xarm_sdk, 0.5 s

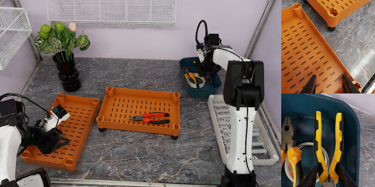R 572 -323 70, 53 -11 -84, 17 -96 23, 35. L 175 264 104, 45 -47 -76, -72 -70 1, 39. Camera -249 -4 768, 69 -1 -72, 0 -100 1
right.set_servo_cartesian([572.0, -323.3, 70.1, 164.6, -29.4, 18.0])
right.set_gripper_position(339)
left.set_servo_cartesian([175.3, 264.1, 104.1, 179.3, -40.6, -45.3])
left.set_gripper_position(383)

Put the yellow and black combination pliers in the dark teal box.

right.set_servo_cartesian([570.2, -325.3, 45.5, 163.5, -27.7, 17.1])
right.set_gripper_position(439)
left.set_servo_cartesian([175.3, 263.8, 104.2, 179.3, -40.7, -45.3])
left.set_gripper_position(388)
